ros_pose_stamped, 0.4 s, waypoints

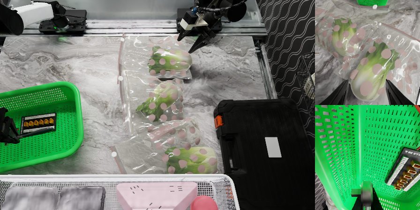R 532 -320 106, 23 20 -95, -92 -28 -28, 11. L 200 220 139, 44 -64 -64, -82 -57 1, 62. Camera 677 113 716, -38 0 -92, 1 100 0
right_pose: {position: {x: 0.5324, y: -0.3202, z: 0.1058}, orientation: {x: -0.800, y: 0.581, z: -0.032, w: 0.150}}
right_gripper: {position: 0.0109}
left_pose: {position: {x: 0.2002, y: 0.2200, z: 0.1387}, orientation: {x: 0.802, y: -0.418, z: 0.376, w: 0.202}}
left_gripper: {position: 0.0619}

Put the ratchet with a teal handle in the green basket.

right_pose: {position: {x: 0.5264, y: -0.3282, z: 0.0478}, orientation: {x: -0.787, y: 0.610, z: 0.008, w: 0.095}}
right_gripper: {position: 0.0000}
left_pose: {position: {x: 0.1993, y: 0.2195, z: 0.1396}, orientation: {x: 0.802, y: -0.420, z: 0.373, w: 0.203}}
left_gripper: {position: 0.0628}
